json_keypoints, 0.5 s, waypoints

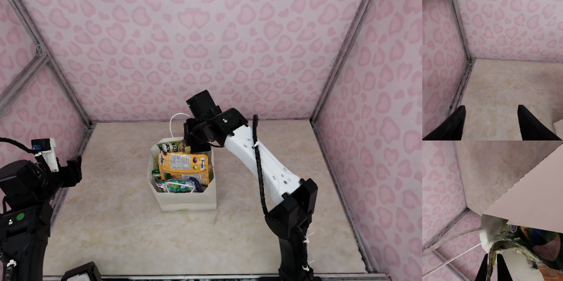R 386 18 286, 42 50 -76, -83 -13 -54, 9. L 299 373 302, 93 8 -35, 9 -100 0, 64. Camera -116 -66 880, 64 1 -77, -1 -100 -1
{"right": {"points": [335.9, -42.4, 376.8, 398.0, 19.4, 293.6, 374.2, 15.7, 278.0]}, "left": {"points": [186.8, 362.6, 344.3, 302.4, 330.7, 301.7, 294.8, 414.8, 301.9]}}

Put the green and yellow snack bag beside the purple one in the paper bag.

{"right": {"points": [336.7, -42.5, 370.9, 403.4, 20.3, 290.7, 369.7, 15.0, 268.8]}, "left": {"points": [186.8, 362.7, 344.2, 302.3, 330.8, 301.7, 295.0, 414.4, 301.9]}}
